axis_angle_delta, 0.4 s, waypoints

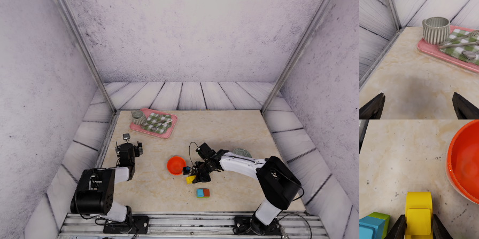R 206 -18 52, -14 51 -85, 98 20 -4, 31. L 386 351 97, 87 26 -42, 25 -96 -8, 88. Camera -95 51 895, 65 1 -76, 1 -100 0

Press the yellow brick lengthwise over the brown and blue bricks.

right position: -4.5 -5.0 5.0; rotation: 0.20 -0.07 -0.98 10.6; gripper: 0.0
left position: 0.0 0.0 0.0
